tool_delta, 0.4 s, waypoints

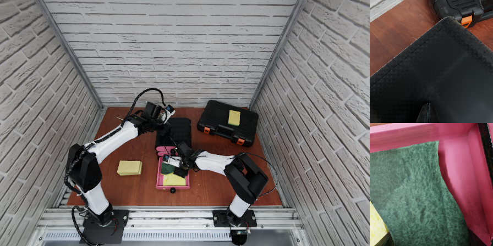R -30 845 361, -41 89 19, 22 -10 97, 69. L -81 681 526, 46 74 49, 73 -1 -68, 0. Camera 882, 1 78 63, 100 -1 0

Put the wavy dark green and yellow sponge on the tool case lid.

R499498499501499500501 L484496511502493499500
